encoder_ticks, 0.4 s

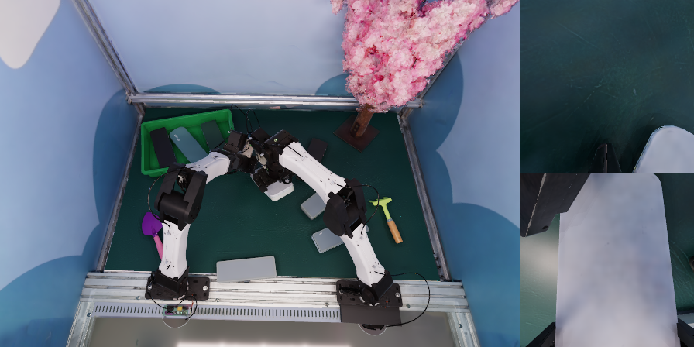R joints 44 135 129 -83 2 10, 342 -1 99, 1 -2 -100, 52 -85 2, 89. L joints -21 124 82 -16 16 -6, 458 76 18, 36 -44 -82, -40 -87 28, 0. Camera -88 38 989, 46 1 -89, 3 -100 0
2547,3580,3512,1099,2065,2164,89,1808,3462,2979,1867,2228,1984,0

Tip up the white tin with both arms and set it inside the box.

2546,3580,3522,1149,2063,2163,49,1808,3461,2979,1866,2231,1985,0
